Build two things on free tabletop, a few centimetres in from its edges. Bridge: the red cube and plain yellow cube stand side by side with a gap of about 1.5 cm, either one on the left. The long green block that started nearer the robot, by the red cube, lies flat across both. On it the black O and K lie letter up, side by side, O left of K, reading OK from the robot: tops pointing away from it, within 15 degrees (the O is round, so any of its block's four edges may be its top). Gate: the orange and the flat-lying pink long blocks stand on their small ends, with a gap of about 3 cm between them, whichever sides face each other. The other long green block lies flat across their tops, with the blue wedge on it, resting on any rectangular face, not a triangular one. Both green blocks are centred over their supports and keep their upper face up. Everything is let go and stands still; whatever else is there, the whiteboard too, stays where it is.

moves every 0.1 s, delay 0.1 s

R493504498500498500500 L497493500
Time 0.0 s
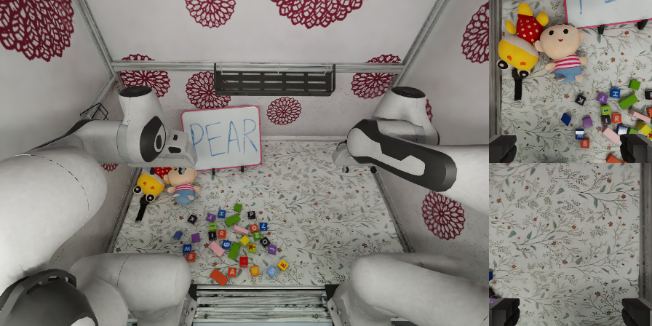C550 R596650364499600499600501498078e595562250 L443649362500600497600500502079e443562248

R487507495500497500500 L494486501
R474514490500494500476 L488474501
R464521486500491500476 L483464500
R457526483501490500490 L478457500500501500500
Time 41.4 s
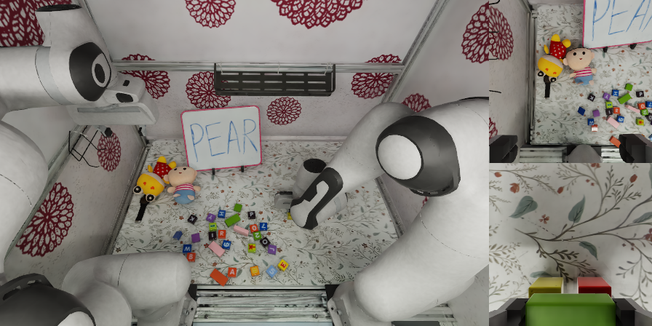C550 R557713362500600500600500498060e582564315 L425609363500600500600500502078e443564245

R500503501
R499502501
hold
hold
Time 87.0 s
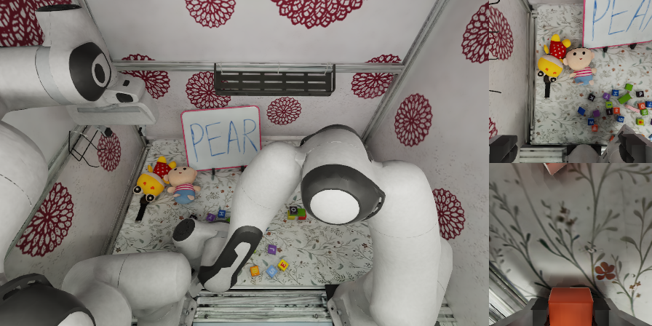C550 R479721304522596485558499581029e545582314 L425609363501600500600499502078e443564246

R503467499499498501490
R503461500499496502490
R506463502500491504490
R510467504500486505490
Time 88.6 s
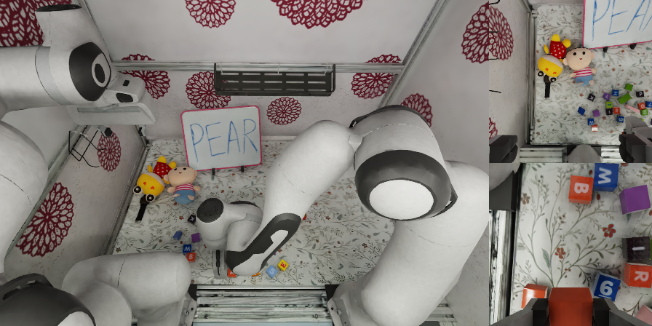C550 R485703319502600498488502599030e563568310 L425609363501600500600499502078e443564246

R526484519498474512490
R526485519498474511490
R526486520498474511490
R526487520497474511490
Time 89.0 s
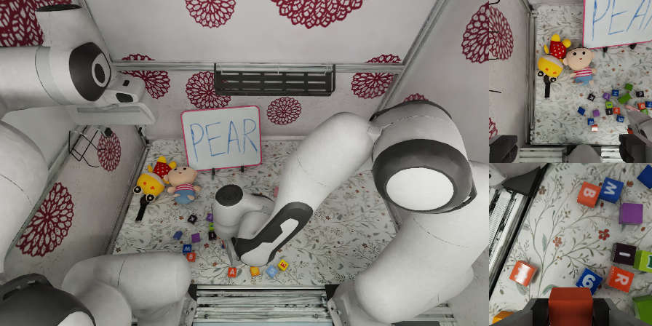C550 R490700325492599494462503592030e570566311 L425609363501600500600499502078e443564246

R527488521496474511490
R527489522496475511490
R528490523494475510490
R527492521492475510490
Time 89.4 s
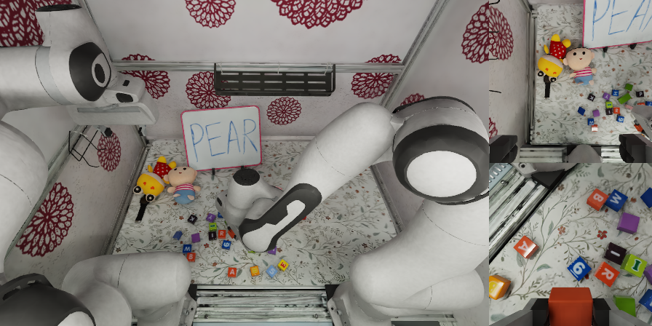C550 R495696332484598487439501579030e580565314 L425609363501600500600499502078e443564246

R526493521490475510490e543508527
R524493520488475510490e546513531
R523492522486475510490
R522490523484476510490
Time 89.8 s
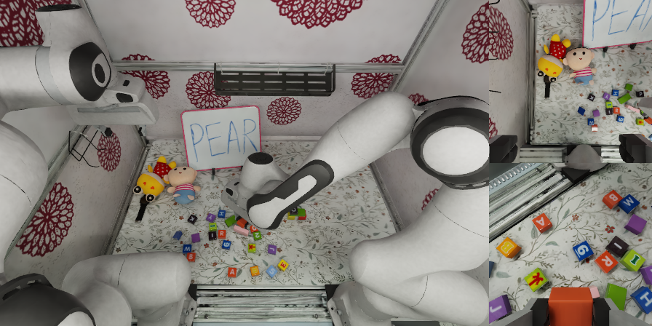C550 R503694340482595476421501561030e591567321 L425609363501600500600499502078e443564245

R522489526483476511490
R523488528482477511490
R524488530481478511490
R525489532481480511490
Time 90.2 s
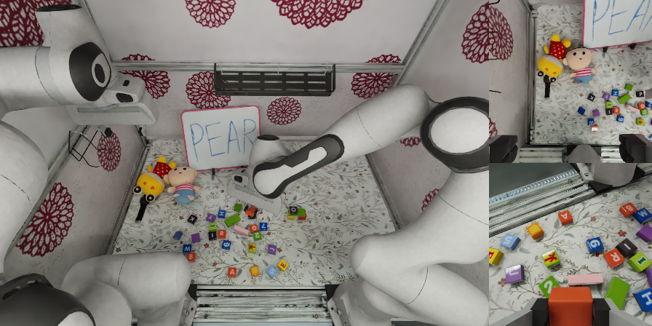C550 R510691350484589458409503542030e603572329 L425609363501600500600499502078e443564245

R519492524485485509490
R519493525484488508490
R520493526484488507490
R520493527484489507490
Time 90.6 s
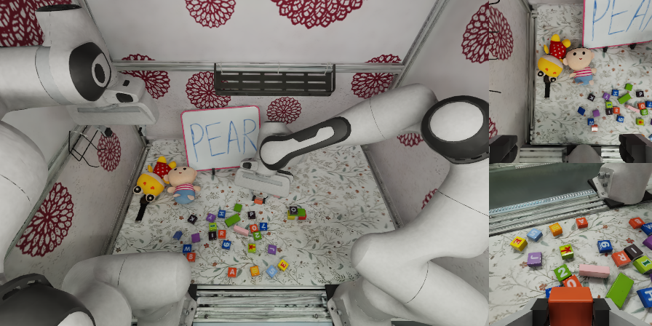C550 R518688359486580442404503528030e611580337 L425609363501600500600499502078e443564245

R522494531483492507490
R522495533482494507490
R521496535481495507490
R520497537481498508490
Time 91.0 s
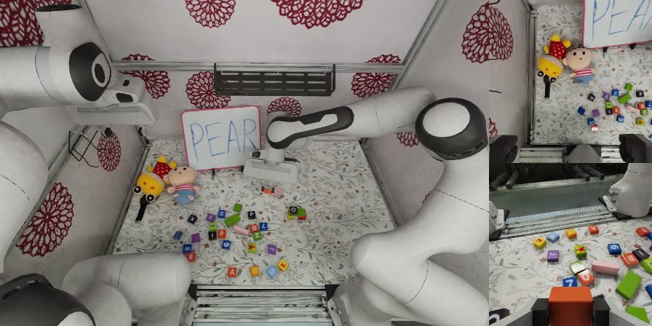C550 R527686369488570429402504521030e615588343 L425609363501600500600499502078e443564245

R519497538480500508490
R518497538480502508490
R516499538480505509490
R515501538480507510490
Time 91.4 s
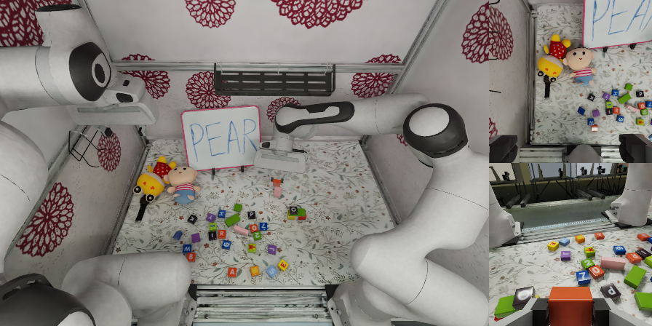C550 R536687380486556418402505520030e618599349 L425609363501600500600499502078e443564245

R512501536481508510490
R510510533481510511490
R507517531481511512490
R504518526483510511490
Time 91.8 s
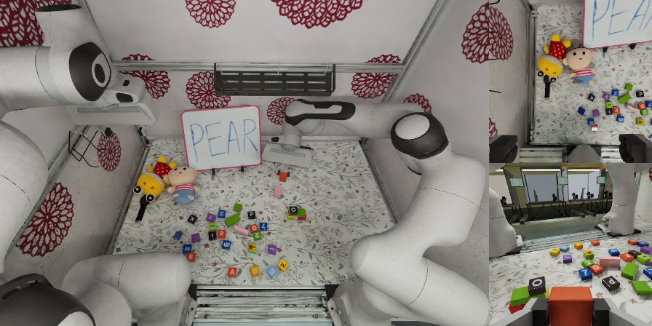C550 R543690390477541412404505528030e619611354 L425609363501600500600499502078e443564245

R498523518487507510490
R493524512492505509490
R490521508495503508490
R490511506497502507490
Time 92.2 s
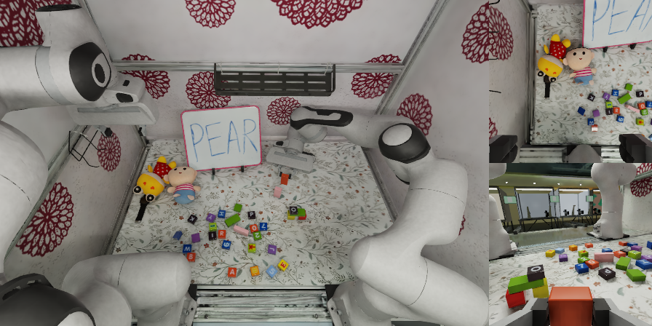C550 R546701394469528409406505534030e619624358 L425609363501600500600499502078e443564245

R491507506499501506490
R494504506500501506490e490504503
R495503506501500505490
R495501505501500505490
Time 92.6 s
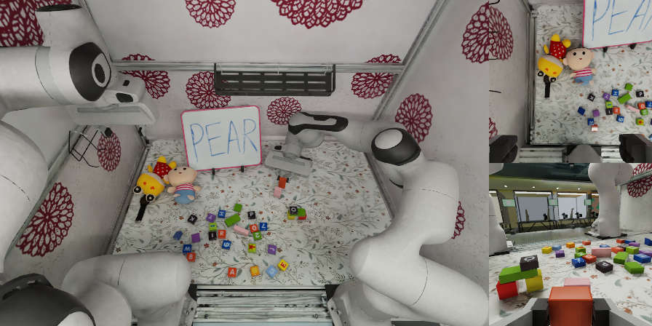C550 R545707394468526409406505535030e617629359 L425609363501600500600499502078e443564245

R494499505501501505490
R494498505500501506490
R494498505500501506490
R494498505500501506490
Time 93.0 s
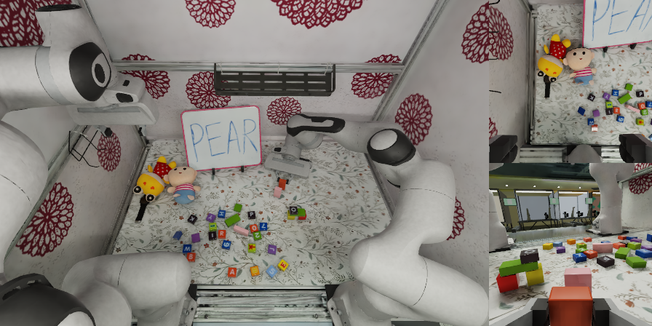C550 R545709394468527409406506534030e615630360 L425609363501600500600499502078e443564245

R494498504500501506490
R495496504501501506490
R495496504501501505490
R495496504501501505490
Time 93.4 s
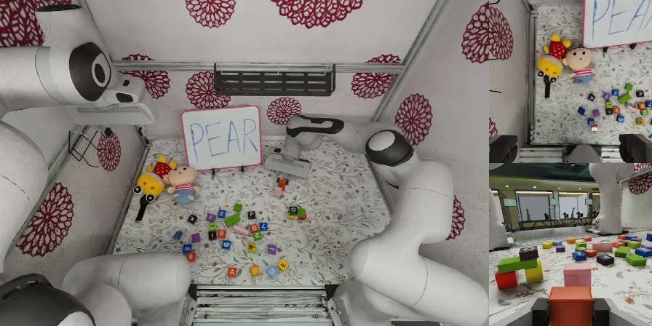C550 R545711394468526409406505534030e615631360 L425609363501600500600500502078e443564245

R495496504501501505490
R495496504501501505490
R495496504501501505490
R495496504501501505490
R495496504501501505490
R495496503500502503490
R496496502
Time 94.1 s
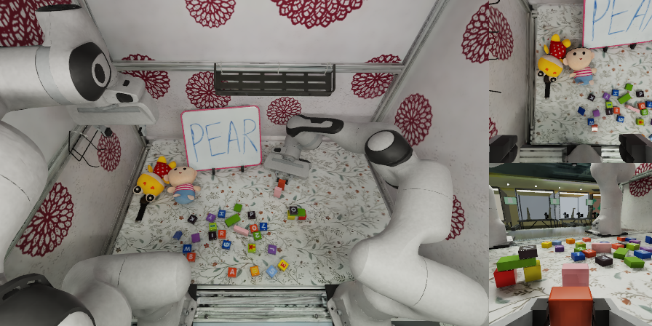C550 R544711395467526409406502534030e614632360 L425609363501600500600500502078e443564245

R498497501
R500498501
hold
hold
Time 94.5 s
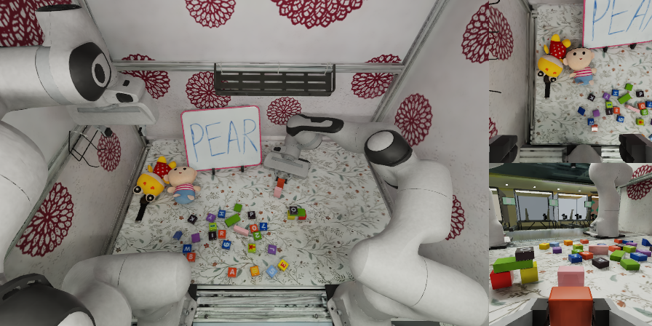C550 R544710395466525409406501535030e614632360 L425609363501600500600500502078e443564245

hold
hold
R501501500
R501502500501502500490
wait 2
R502499498
R502498497
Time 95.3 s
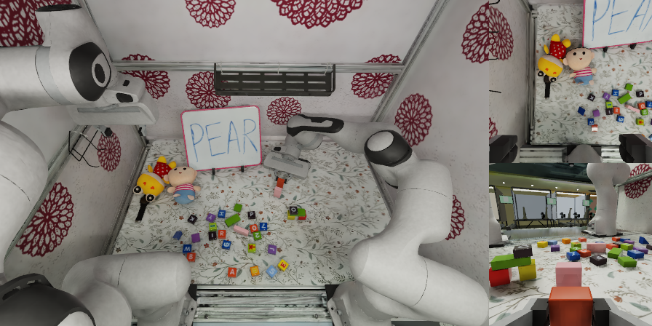C550 R543711396465526410407501537030e614632360 L425609363501600500600500502078e443564245

R502498497
R501498497
R501498498
R500498498
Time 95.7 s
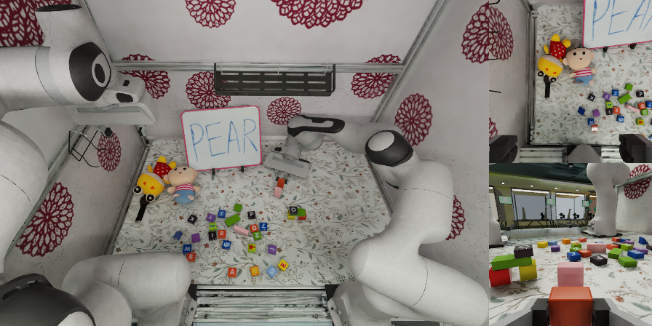C550 R544711396464525410407501537030e615632360 L425609363501600500600500502078e443564245

R500498499
R499498500
hold
hold
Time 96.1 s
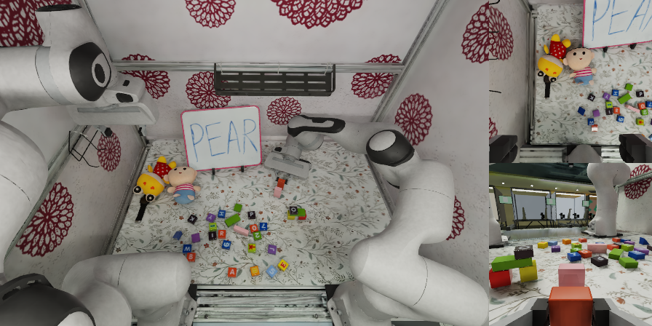C550 R544710395464525410407500537030e615631360 L425609363501600500600500502078e443564245

hold
hold
hold
R500501500499500500530
R500501500499500500530
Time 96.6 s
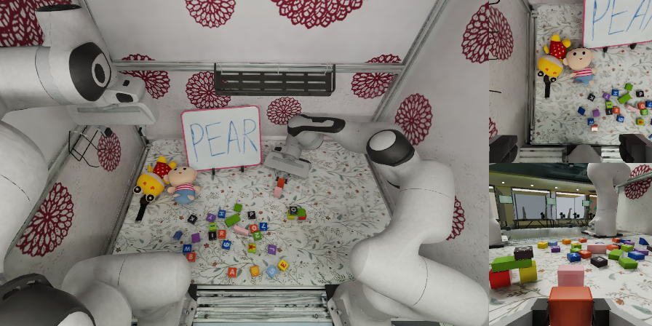C550 R544710395464526410407500537033e615631360 L425609363501600500600500502078e443564245

R500501500499500500524
hold
hold
hold
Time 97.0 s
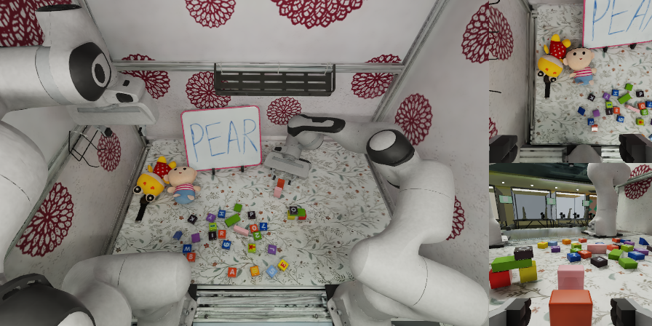C550 R544710395464526410407500537060e615631360 L425609363501600500600500502078e443564245

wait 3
R500492500
R500483500498500500500
R500475500
R501470501
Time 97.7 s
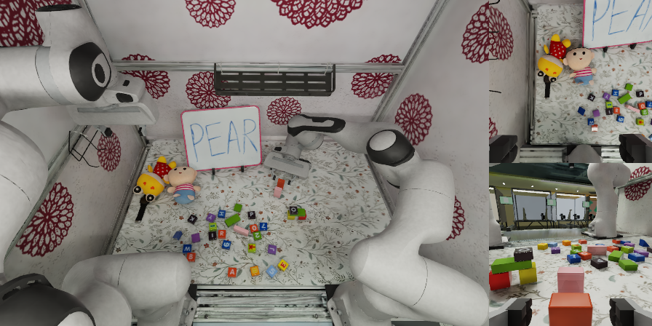C550 R544709395464524410407500537059e616631360 L425609363501600500600500502078e443564245

R500469499502502498500
R498468496505503496500
R492473489509505493500
R485478483513507491500
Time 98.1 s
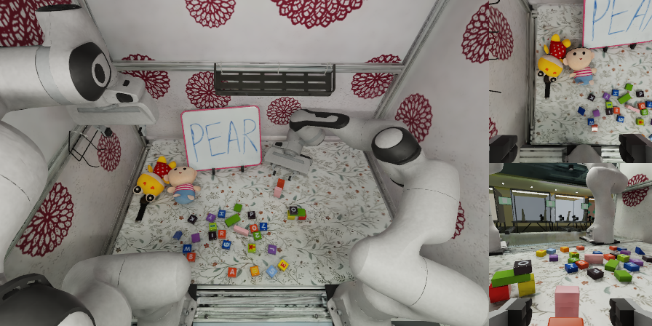C550 R543702396462525411408498538059e617626359 L425609363501600500600500502078e443564245

R479485476517508489481
R476490470519509487481
R475495466521510485493
R476498464522511484509
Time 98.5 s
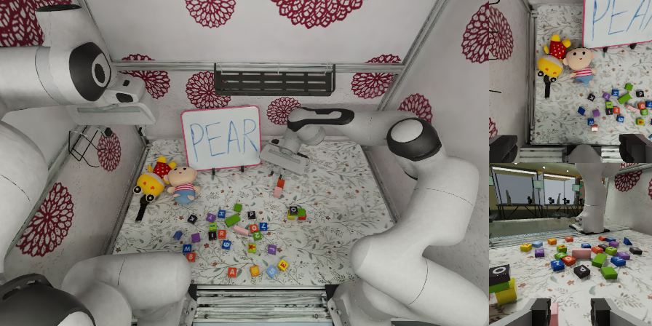C550 R535698393457541419411498546036e621614355 L425609363501600500600500502078e443564245

R477501463522511483500
R479503463522511482500
R480502464522511482500
R480501466522511481500
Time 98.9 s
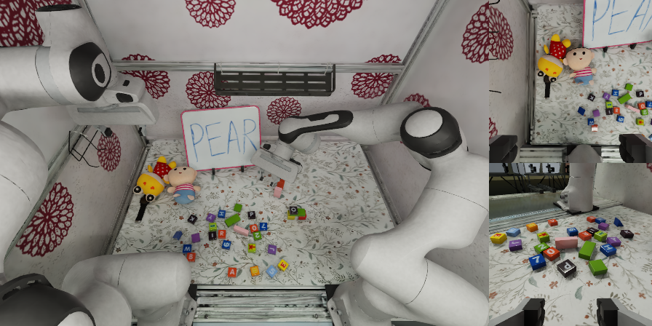C550 R524699385455561435417498556040e619600349 L425609363500600500600500502078e443564245

R481500467521511481500
R481501469521511480500
R480502470521511479500
R479502471522511478500
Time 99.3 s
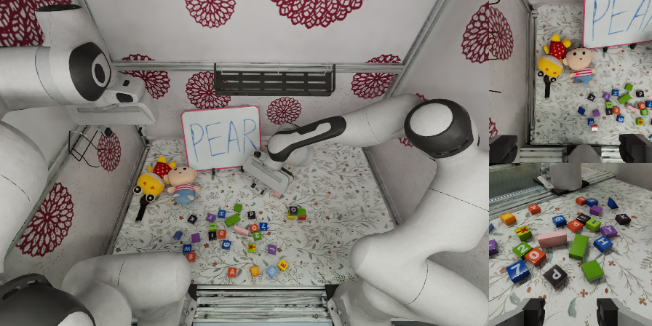C550 R515700376458577452424499565040e612588344 L425609363500600500600500502078e443564245

R479502473522510478500
R480503475522510477500
R481504478522510477500
R481503480522511478500
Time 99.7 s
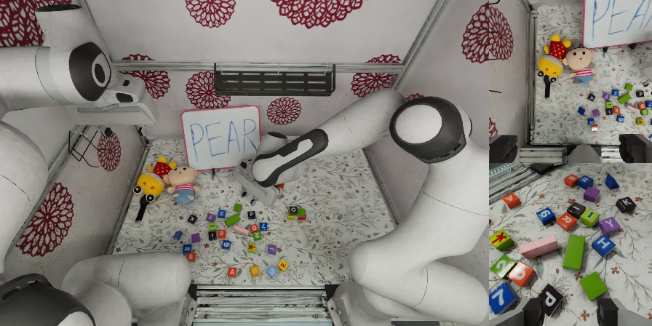C550 R506702367469590468432502573040e596579337 L425609363500600500600500502078e443564245

R480503481521511478500
R479502482520511480500
R486499489516508486500
R487501494515507488500
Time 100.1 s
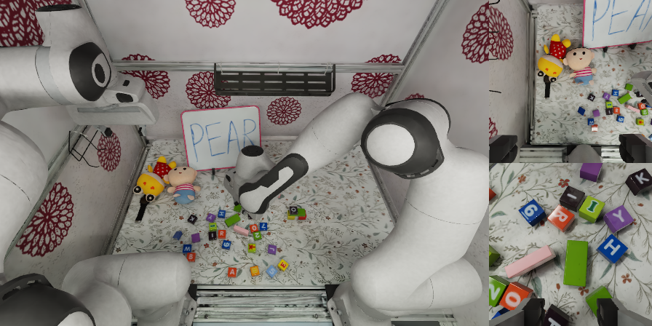C550 R499705359488598485440505580040e577573328 L425609363500600500600500502078e443564245

R490504499513507490500
R493504503511506492500
R495507503507504495500
R496508505505502496500
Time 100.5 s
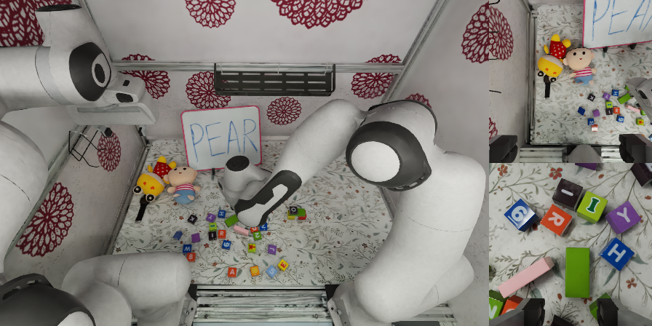C550 R496708356498600496445502584040e569573324 L425609363500600500600500502078e443564245

R498510506504501497500
R497508507503500498500
R496509506
R495508505
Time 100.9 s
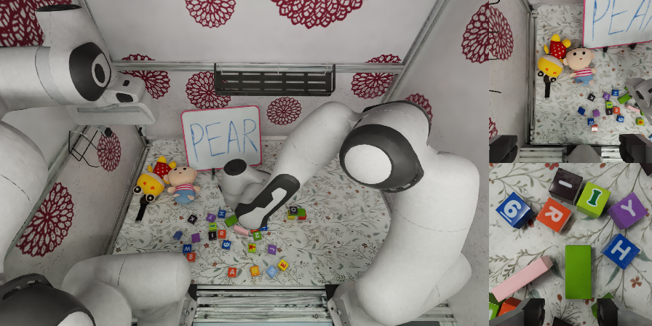C550 R497710356500600497446502584040e567574324 L425609363500600500600500502078e443564245

R495508505
R495508504
R494507504
R494506504503500501500
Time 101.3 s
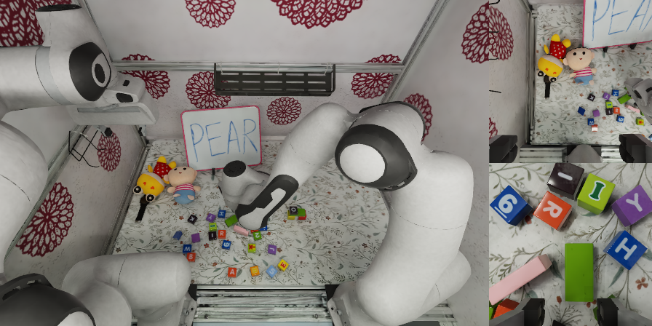C550 R497712356501600497446503584040e566575325 L425609363500600500600500502078e443564245

R493504504503500501500
R493503504503500501500
R493501505503500502500
R494500505503500502500
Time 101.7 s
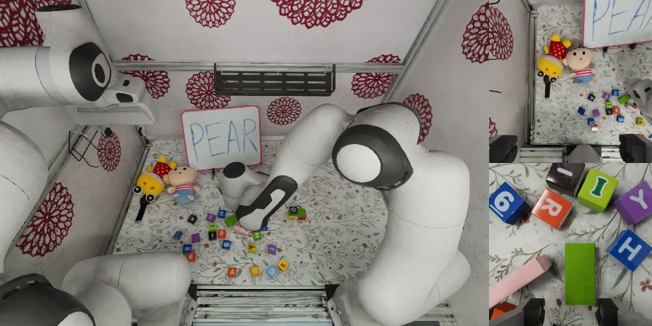C550 R497714356501600497447503584040e565576326 L425609363500600500600500502078e443564245

R494500505503499502500
R494500504503499501500
R495500503
R496500502
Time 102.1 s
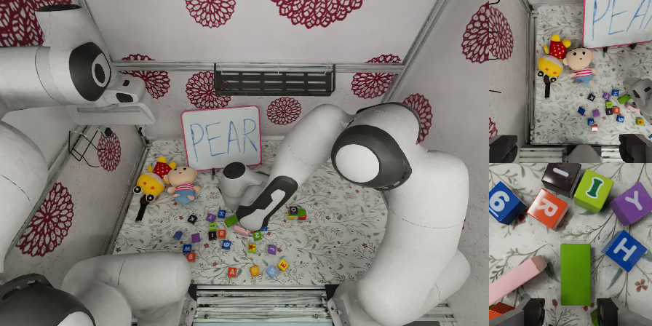C550 R496714357500600499446501584040e565576326 L425609363500600500600500502078e443564245

R498500501
hold
hold
hold
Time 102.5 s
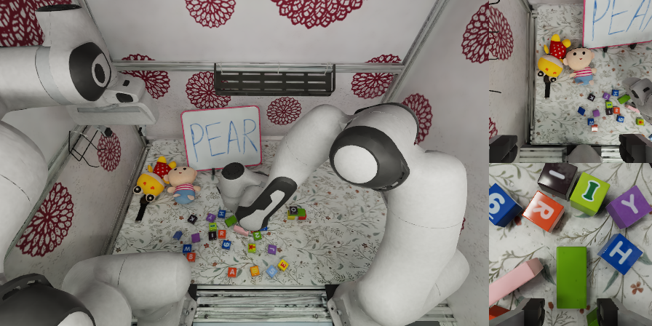C550 R495714357500600500446500584040e564577326 L425609363500600500600500502078e443564245

hold
hold
R499501500
R499503500
R499503500
R499503500
R499502500
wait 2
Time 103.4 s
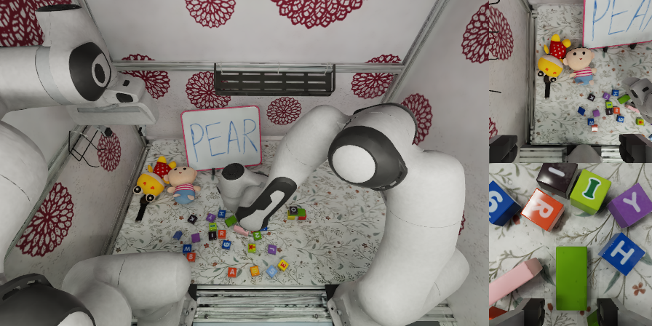C550 R495714357500600499446501584040e564577326 L425609363500600500600500502078e443564245

hold
R499501500
R499503500
R500504500
R500505500
R500506500
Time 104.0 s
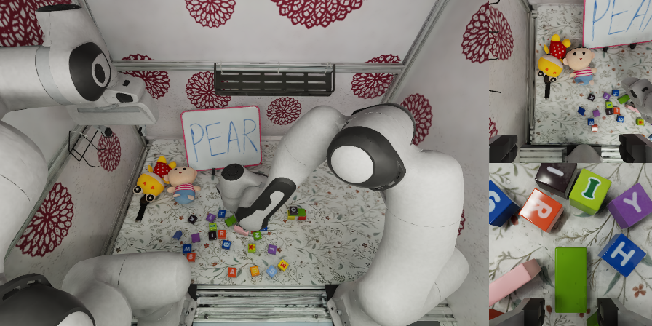C550 R495715357500600500446500584040e563577327 L425609363500600500600500502078e443564245

R500506500
R500506500
R499505500
R499504500
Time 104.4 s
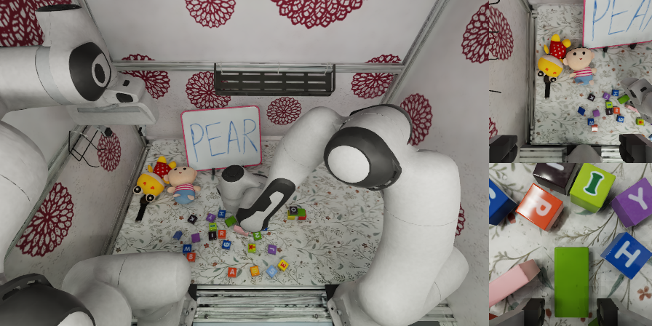C550 R495717357500600500446500584040e563578327 L425609363500600500600500502078e443564245

R499502501
hold
hold
hold
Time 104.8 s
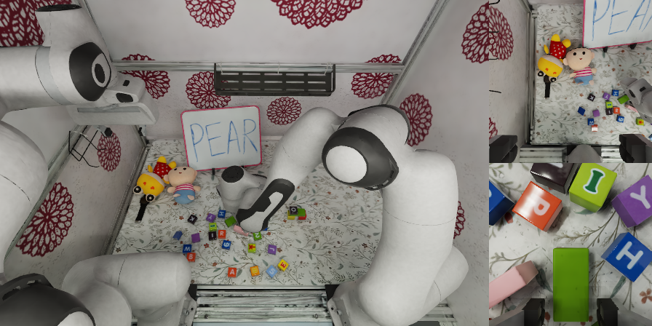C550 R495718357500600500446500584040e562579328 L425609363500600500600500502078e443564245

R500501500
R500503500
R500504500
R500505500
R500506500
R500506500
R500506500
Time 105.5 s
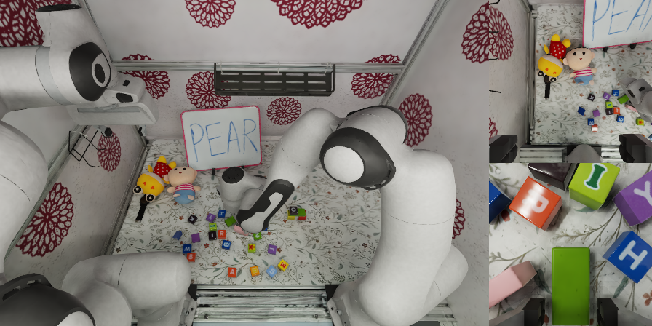C550 R495719357500600500446500584040e562580328 L425609363500600500600500502078e443564245

R499505500
R499503500
R499502500
hold
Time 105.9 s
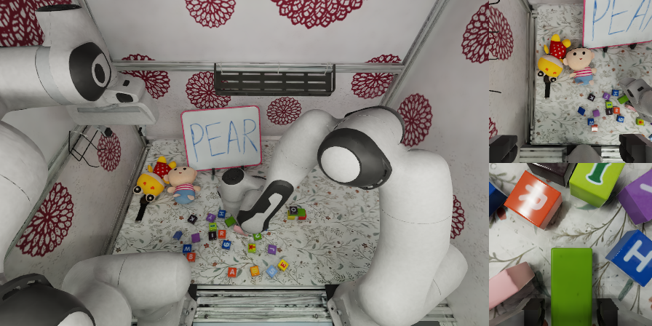C550 R495721357500600499446501584040e561581329 L425609363500600500600500502078e443564245

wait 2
R500500500500500500481
R500500500500500500481
R500500500500500500492
R500500500500500500493
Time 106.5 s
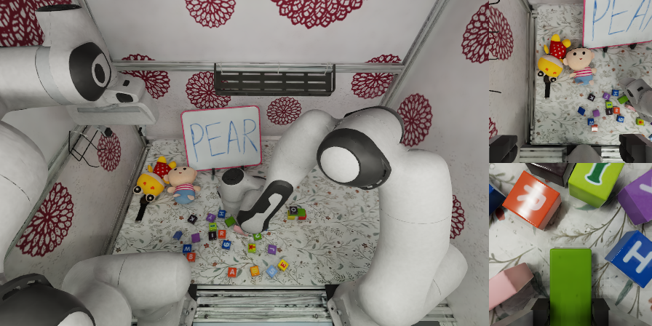C550 R495721357500600500446500584029e561581329 L425609363500600500600500502078e443564245

R500500500500500500493
R502496499
R505491497499500499490
R505484497
R505477497
R509467500499498499490
